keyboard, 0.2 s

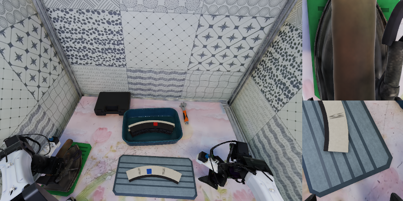R 253 702 231, -56 79 24, 41 1 91, 79. L -430 705 246, 3 97 22, 100 -1 -9, 78. Camera 820, 2 72 69, 100 -2 0

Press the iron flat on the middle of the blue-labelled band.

R> x1 L> a1
